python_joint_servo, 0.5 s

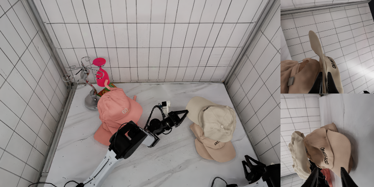R joints -92 94 33 -63 -69 -34, 153 -442 95, 94 18 -29, -29 -2 -96, 38. L joints -47 146 82 86 18 -88, 382 -183 167, 37 -86 35, -28 25 93, 6. Camera -96 61 903, 64 0 -77, -1 -100 0
right.servo_j([-1.602, 1.633, 0.584, -1.103, -1.203, -0.585])
right.gripper.move(0.038)
left.servo_j([-0.826, 2.546, 1.424, 1.502, 0.314, -1.536])
left.gripper.move(0.006)

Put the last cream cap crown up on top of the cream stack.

right.gripper.move(0.039)
left.servo_j([-0.832, 2.576, 1.416, 1.497, 0.305, -1.527])
left.gripper.move(0.000)
